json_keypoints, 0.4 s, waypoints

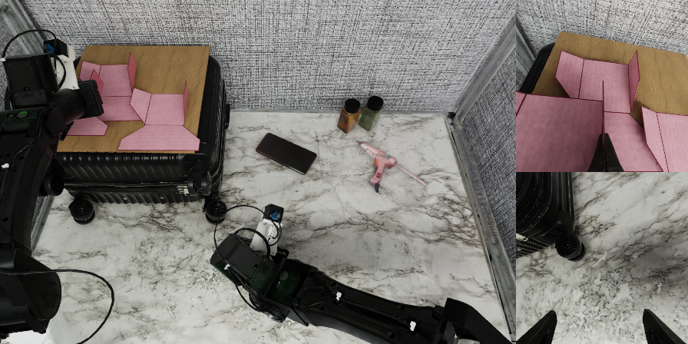R 281 23 121, 66 20 -72, -13 -92 -37, 80. L 555 361 296, 84 -3 -55, 7 -99 15, 0. Camera 2 -10 862, 53 2 -85, 2 -100 -1
{"right": {"points": [201.6, -0.9, 207.6, 287.3, 69.3, 139.7, 274.8, -22.4, 102.4]}, "left": {"points": [454.4, 364.4, 361.3, 555.4, 351.2, 297.1, 554.0, 371.3, 294.0]}}

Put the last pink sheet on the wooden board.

{"right": {"points": [201.6, -0.9, 207.4, 287.3, 69.6, 139.6, 274.7, -22.8, 102.1]}, "left": {"points": [461.9, 357.7, 315.7, 564.2, 338.0, 255.3, 564.0, 357.7, 251.8]}}
